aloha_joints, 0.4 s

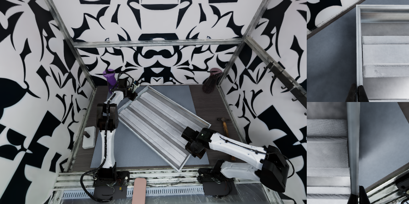R joints 48 70 43 -64 0 91, 116 -175 62, -1 -1 -100, -68 -73 2, 2. L joints -4 139 113 -27 26 30, 591 188 54, 49 -48 -73, -68 -73 2, 2. Camera -101 72 880, 60 -2 -80, -3 -100 0
[-0.062, 2.428, 1.978, -0.472, 0.451, 0.523, 0.02, 0.837, 1.230, 0.755, -1.119, -0.008, 1.591, 0.02]

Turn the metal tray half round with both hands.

[-0.062, 2.422, 1.974, -0.441, 0.455, 0.532, 0.00, 0.837, 1.226, 0.752, -1.100, -0.009, 1.594, 0.00]
